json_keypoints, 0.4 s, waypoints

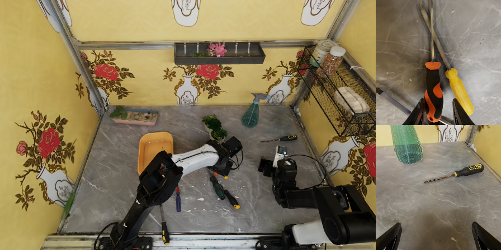R 339 -322 63, 88 -17 -43, -19 -98 1, 92. L 311 -76 34, 24 -13 -96, -49 -87 0, 37. Camera -124 54 882, 64 1 -77, 0 -100 -2
{"right": {"points": [232.7, -301.7, 114.6, 349.2, -267.3, 62.1, 328.5, -377.1, 63.1]}, "left": {"points": [282.2, -60.6, 149.1, 297.2, -101.2, 33.5, 324.9, -51.4, 33.7]}}

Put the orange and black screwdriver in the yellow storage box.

{"right": {"points": [232.7, -301.7, 114.7, 349.3, -267.3, 62.2, 328.6, -377.1, 63.3]}, "left": {"points": [284.3, -55.5, 133.0, 296.7, -94.6, 16.7, 323.9, -44.6, 16.7]}}
